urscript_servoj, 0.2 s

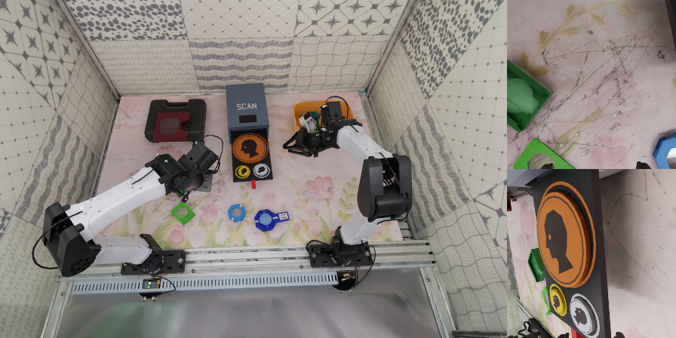R joints 5 92 65 -39 -45 23, 341 -157 148, 21 73 -65, -5 -65 -76, 24. L joints -47 71 58 -56 -18 -35, 221 143 161, 45 -5 -89, -15 -99 -2, 51. Camera -187 -10 941, 49 -2 -87, -4 -100 0
servoj([0.0953, 1.6094, 1.1309, -0.6839, -0.7876, 0.3942]) # right
rq_move(187) # right
servoj([-0.8287, 1.2358, 1.0179, -0.9808, -0.3220, -0.6045]) # left
rq_move(110) # left

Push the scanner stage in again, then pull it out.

servoj([0.0864, 1.5010, 1.1155, -0.7988, -0.6606, 0.2747]) # right
servoj([-0.9581, 1.3747, 1.1365, -0.9828, -0.4224, -0.8190]) # left
rq_move(124) # left
